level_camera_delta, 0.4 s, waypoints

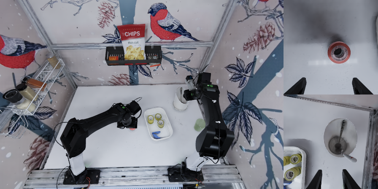R 294 647 532, -13 83 55, 98 0 22, 32. L -96 791 389, 1 98 17, 100 0 -4, 74. Camera 886, -1 77 64, 100 1 0

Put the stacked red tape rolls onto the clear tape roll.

R500500500500500500499 L492495493500500501501
